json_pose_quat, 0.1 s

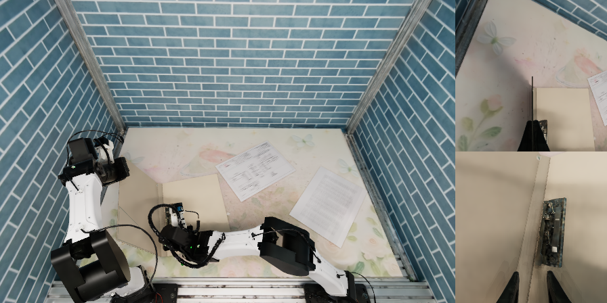R 205 253 41, 58 56 -59, 38 -83 -40, 27. L 348 396 204, 63 -14 -76, 21 -92 34, 3. Camera -130 55 896, 63 -1 -78, 0 -100 1
{"right": {"position": [0.205, 0.253, 0.041], "rotation": [0.271, -0.886, -0.107, -0.360], "gripper": 0.027}, "left": {"position": [0.348, 0.396, 0.204], "rotation": [0.130, 0.925, 0.158, 0.320], "gripper": 0.003}}

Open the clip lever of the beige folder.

{"right": {"position": [0.213, 0.256, 0.021], "rotation": [0.266, -0.887, -0.110, -0.360], "gripper": 0.026}, "left": {"position": [0.343, 0.395, 0.198], "rotation": [0.130, 0.929, 0.164, 0.304], "gripper": 0.000}}
